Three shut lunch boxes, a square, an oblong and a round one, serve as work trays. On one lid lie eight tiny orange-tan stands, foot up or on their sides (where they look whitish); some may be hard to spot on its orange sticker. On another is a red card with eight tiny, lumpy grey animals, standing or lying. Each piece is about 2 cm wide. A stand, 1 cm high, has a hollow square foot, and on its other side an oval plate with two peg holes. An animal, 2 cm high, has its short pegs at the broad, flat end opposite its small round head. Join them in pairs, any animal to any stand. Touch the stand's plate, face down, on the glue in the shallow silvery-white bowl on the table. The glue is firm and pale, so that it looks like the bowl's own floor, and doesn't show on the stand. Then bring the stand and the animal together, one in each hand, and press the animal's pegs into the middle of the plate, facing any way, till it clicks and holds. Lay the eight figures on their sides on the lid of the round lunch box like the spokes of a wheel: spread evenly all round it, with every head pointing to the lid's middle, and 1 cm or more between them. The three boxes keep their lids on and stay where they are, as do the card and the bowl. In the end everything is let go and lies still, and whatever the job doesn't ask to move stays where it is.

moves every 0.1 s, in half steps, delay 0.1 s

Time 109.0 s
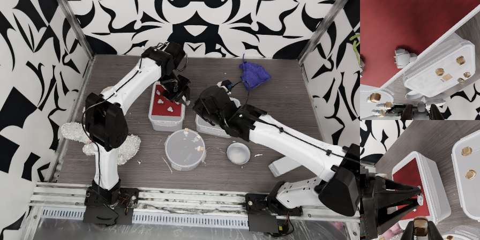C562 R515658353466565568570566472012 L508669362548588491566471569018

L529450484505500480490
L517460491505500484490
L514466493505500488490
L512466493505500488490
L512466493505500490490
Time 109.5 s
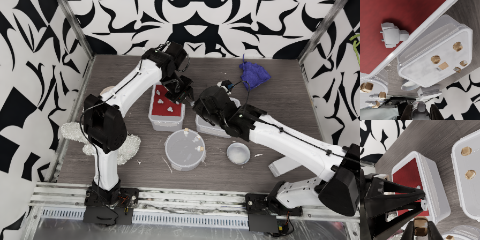C562 R515658353466565568570566472012 L510667361552585491565468569018

L510470493505500490490
L508480495504500494490
L506494498
L504504500
L500506500
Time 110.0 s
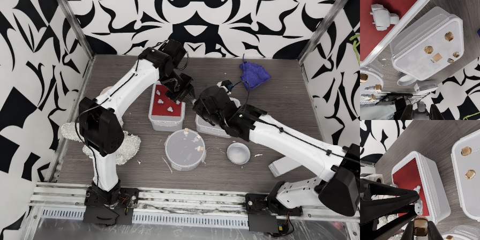C562 R515658353466565568570566472012 L512662360556583493563463568018

L500506500
L498506500
L498504502
L500504502
L500504502
L498504502
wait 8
L502502498498502500490
L504500494498502498490
R502502500500502498490 L507496489496504494490
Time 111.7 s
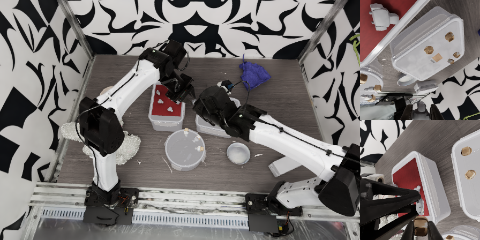C562 R515658353466565568570566472012 L512663360556583493563464568018

L511490485493506492490
R504504502 L515488481491506491490
R506504502 L515486479491506489490
R506504502500504496490 L517484481493506488490
R506504502 L515484483493506488490
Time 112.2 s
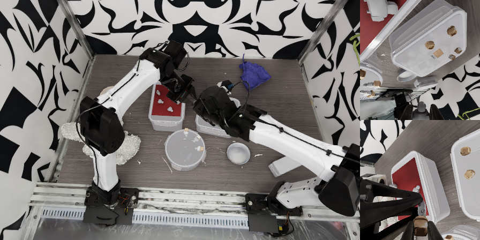C562 R516658353466565568570565472012 L513662358558581489563464569018

R506504502 L513486485495506490490
R504502502 L511488487497506492490
R502502502 L509490491500504494490
R502502504 L507492491500504496490
R502502502 L507492491500504496490
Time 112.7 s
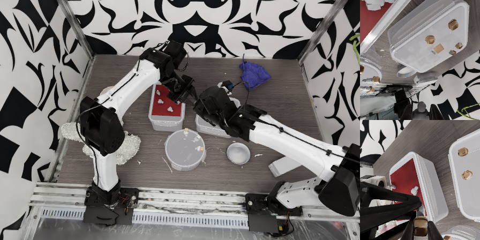C562 R516658353467566568571565471012 L514662357560579487563464569018

L507492491
L507492491
L506492494
L504494496
L502494498
L502496498
L500496498
L500496498
L500496498
L500496498
L500496498
L500496498
L500496498
L500496498
L500496498
L500496498
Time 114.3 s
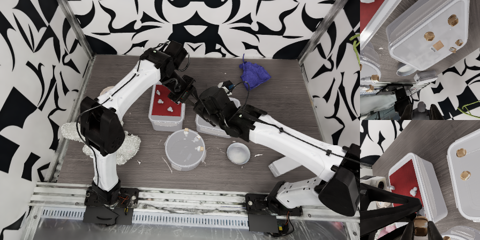C562 R517659353468566568571564470012 L515661356561578486563463568018

L500496498
L500496498
hold
L500496498
R498492498500498502490 L490502505498496500490
R496486494502498504490 L481506511496494500490
R496486494502498504522 L458502509496488502490
R496486496502498504521 L436500504494484502490
R497486492502498504517 L434498500494484502490
R497484490502496504500 L444500506498486502490
R507484482500496504500 L464508508498490504490
R514482473500496502500 L475512510498492504490
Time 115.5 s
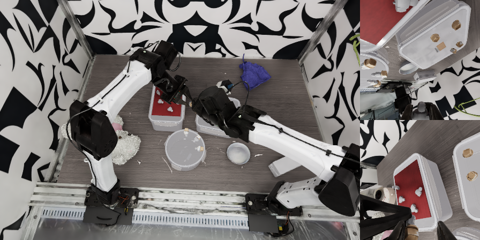C562 R515657354467564569569567472033 L508659355562577488560464572018

R522488462494496502500 L481512511498494504490
R527496456486498501500 L483514511498494504490
R536530464462508495500 L483516513498494504490
R540560473441516490500 L483516515500494504490
R540580495419532485500 L485514513500494504490
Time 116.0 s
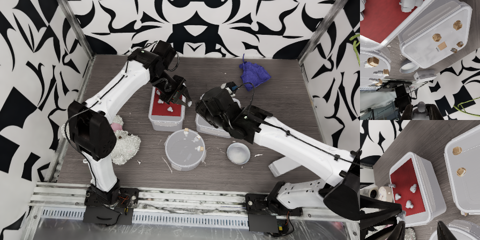C562 R519657351469569566569564466033 L507659355562577488559464572018

R543598511403544483500 L489512509
R543606515397552483500 L494506506
R545606511395558483500 L496504506
R540590505409552488500 L498502506
R531572508425548493500 L498502504
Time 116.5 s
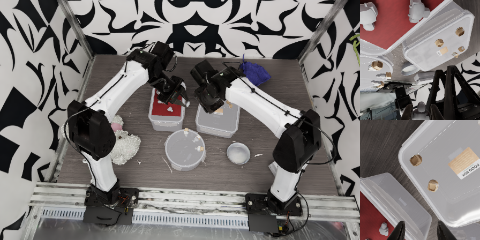C562 R523674365492595530555529422033 L505660356561578488558466574018

R523544488448532498500
R516522477464520500500
R513504461474510500500
R508496463480504501500
R504498468484502501500
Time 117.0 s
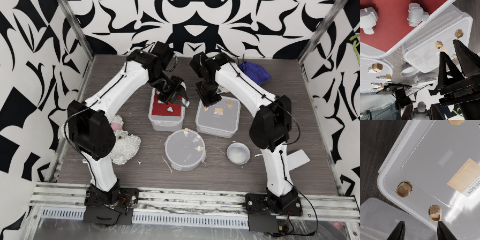C562 R526683370498599511540511409033 L505661356561578489558465574018

R504502468484502501500
R504502470484502501500
R504502470484500501500
R504502474488500501500
R503500482492500501500
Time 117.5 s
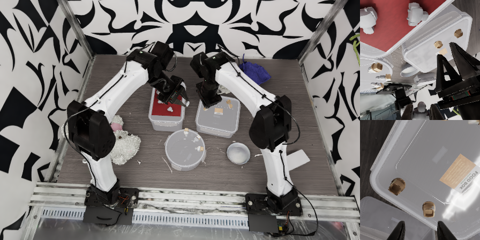C562 R526682368497600506540507408033 L505661356561578489558465574018

R501500490
R504500494
hold
hold
hold
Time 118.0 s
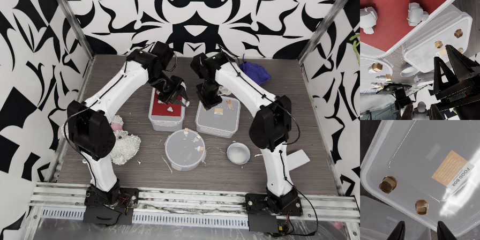C562 R526683366497600503539504408033 L505661356561578489558465574018

hold
R500496502
R500496502
R498494504
R500498504502496500500 L498504498506506502490
R500500506502492500500 L494508496512514505490
R500512506498488498500 L488518477529534512490
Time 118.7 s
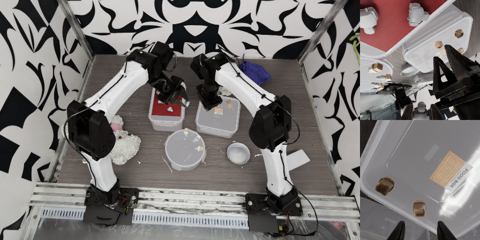C562 R527683366497600503540503408033 L505661356560579489559465573018

R502522506496486496500 L483526461543554519490
R500530506496488496500 L480534437556576526490
R502536506494492494500 L483536425562592530490
R502534506494494496500 L481540421564604532490
R500528506496496496500 L477542423564610534490
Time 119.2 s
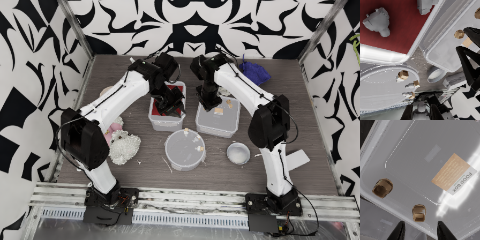C562 R527685366499600501544501410033 L501666345547588490584460538018

R500520506 L475544428562618534490
R500516506 L475544430561624536490
R501516508 L477544431557628536490
R501516508 L477542433553630537490
R501514508 L480538441542616531490
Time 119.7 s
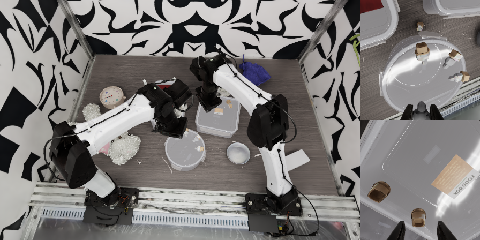C562 R527687366499600500544500410033 L497674326522597495588478459018

R500512506 L484534447534602528490
R500504506 L490530469522572523490
R500496506 L495532484513548519490
R500496504 L498526500507526514490
L498526502503514514490
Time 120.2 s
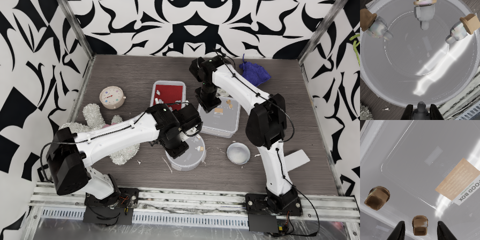C562 R527689366500600499545499411033 L495680316508600501558496419018

L502528500501510512490
L502528500499508512490
L502526500499508512490
L502526500499508510490
L502522500499506510490
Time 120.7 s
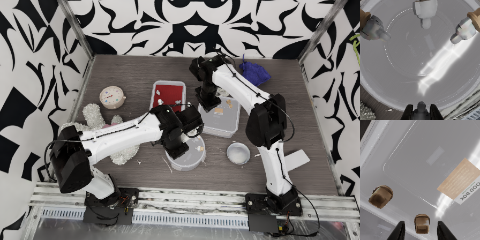C562 R527688367499600500545500411033 L494682316504600501556498417018

L504518500499506508490
L502516498499506508490
L502514498501506508490
L502512498500506506490
L502512498500506506490
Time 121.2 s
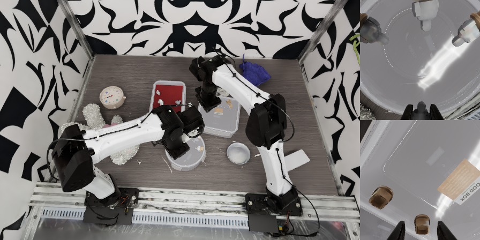C562 R527688367500600500545500411033 L495684316504600501556499417018

L502510500500506506490
L502506500
hold
hold
L502496502
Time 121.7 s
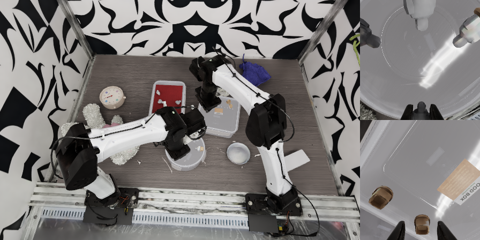C562 R527688367500600500545500411033 L495685316500600501554500416018

L502496502
L502496502
L502496502
hold
hold
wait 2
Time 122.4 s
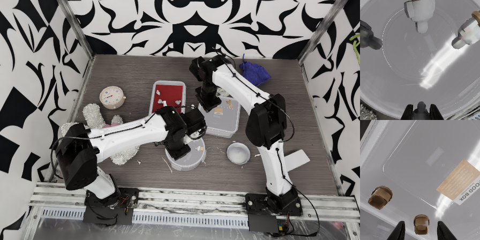C562 R527688367500600499545500411033 L495685316501600501554500416017

hold
L498502500
L498504500498498502490
L498506500
L498508498
L498506500498498502517
L498504500498500502517
L498504500498500502515
hold
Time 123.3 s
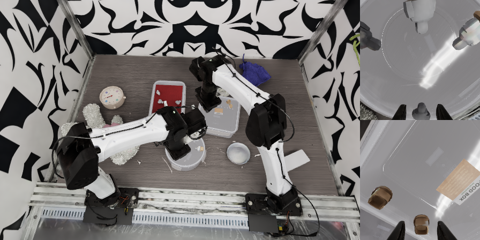C562 R527688367500600499545500411033 L495685316500600501553501416033

hold
hold
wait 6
R500500500500500500468 L498500498493498509500
R500500500500500500468 L496500498487498521500
R500500500500500500487 L494500496489498519500
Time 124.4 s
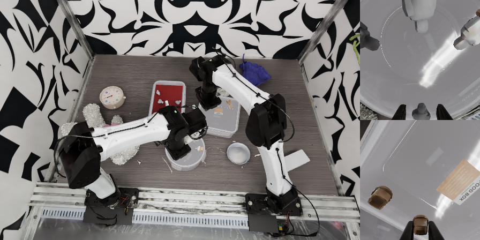C562 R527688367500600499545500411013 L495686316497600499553501415033

R500502500500500500489 L488502495491498513500
R502484500504500504489 L481500489495498508500
R502468498510502505489 L485498493
R518452475515506509490 L492498497
R535438452519508513490 L494500496
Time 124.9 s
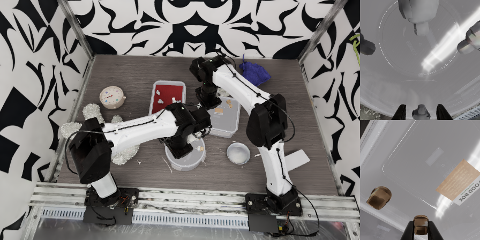C562 R527688366500600500545500411012 L495686316491599495553501415033

R557438420523512516490 L496500498
R564440413531516520490
R570452407538518526490
R566462411544520529490
R566490413544520529490
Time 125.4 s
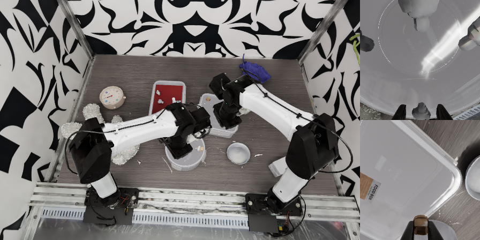C562 R545683339495600508538509408012 L494686316490599495553501415033

R564512415544520529490
R551554430523516516490
R540582443504514506490
R517584479488510497490
R504576498479506491490
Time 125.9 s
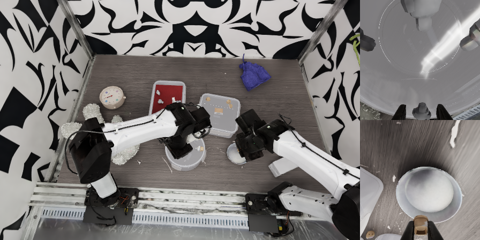C562 R559695319493599514530516406012 L494686316490599495554501416033

R493546517486504495490
R489524521494504498490
R486504525502504502490
R486500525502502504490
R487502521502502502490
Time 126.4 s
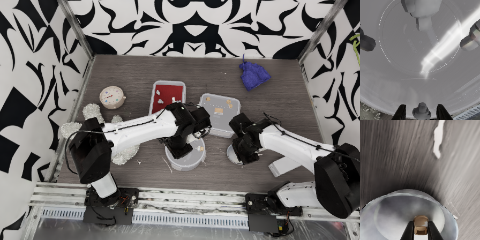C562 R560705318500600500529500404012 L494686316490599495554501416033

R489506519500502502490
R489508519
R489508517
R491508515506502504490
R491508515506502506490
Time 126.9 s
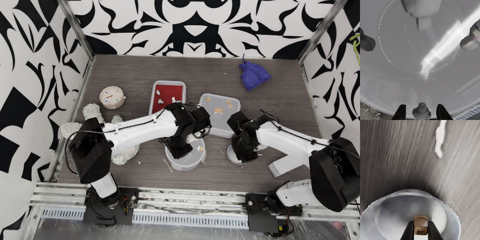C562 R560705318502600497529496404012 L494686316490599495554501416033

R491508515506502506490
R491508515506502506490
R491508515506502506490
R491508515506502506490
R491508515506502506490
R491508515506502506490
R482488525521498513490 L500500500500500500467
R472470536535492520490 L500500500500500500467
R445422554571476537490 L500500500500500500482
R422374569600462549490 L500500500500500498482
R397352573610450551490 L502484502501490492482
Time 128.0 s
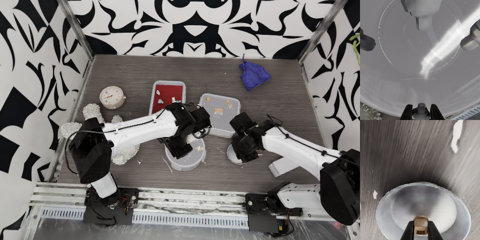C562 R557701321492599514533516407012 L494686316490599495554501416019

R383350576605444545490 L506466504503480486490
R377362576595448536490 L515446519500450476490
R377362574590450530490 L524434530498424470490
R375350575588456530490 L534436552488396471490
R375340573588460530490 L542444565480382473490
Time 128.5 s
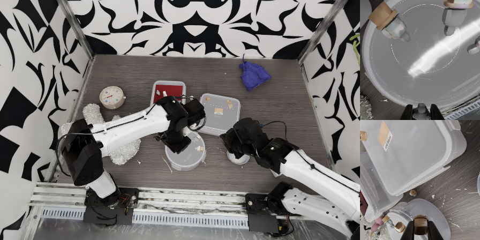C562 R537680331459574554549567444012 L495680320501600494573495432019

R386354566576468525490 L545454569472376476490
R396360559566474524490 L545468569465376480490
R417380554552484521490 L544472565457378481490
R437406544537490518490 L547466567455380481490
R458426531527494514490 L547462569452386479490
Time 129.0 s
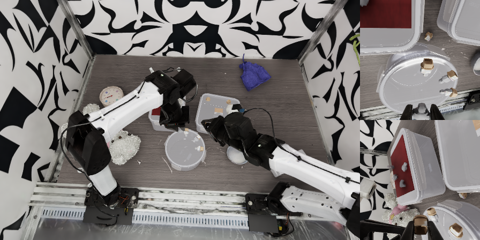C562 R521668340445554564551582475012 L500671335523597489597477505019

R471434520523494514490 L547462571450390479490
R479434513521496515490 L542468561455408481490
R479434511521496515490 L538472554461424485490
R481436511519496515490 L536478528473454488490
R481436511519496515490 L535480508483476491490
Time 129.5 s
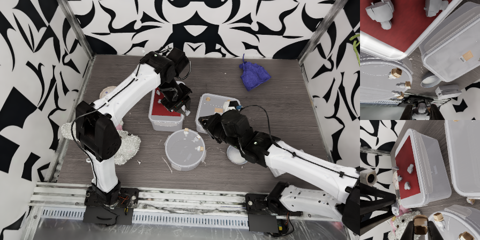C562 R518667342445552565552583478012 L506665350542590487573475564019

R483442509517496515490 L528490496489490493490
R486456505513498511490 L522496497492496497490
R492470503509498507490 L518500499494498496490
R496482500504498504490 L516502501
R500494500 L516502501
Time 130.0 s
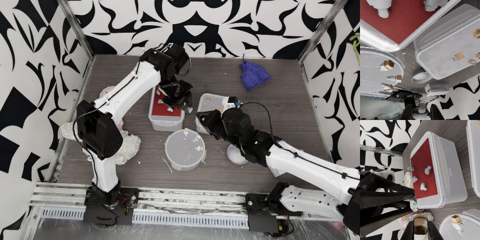C562 R516659343441544568547587485012 L508662350545588487566477571019

L514502501
R502504500 L512502499
R502506500 L510500497
R502504500 L508498497
R502504498 L506498500
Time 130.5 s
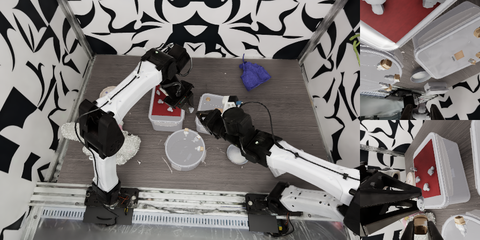C562 R516658343440543568547587486012 L509663351546588485566478572019

R502504498
R502504498
R502506498
R502506498
R502506500
R502504500
R500504498
hold
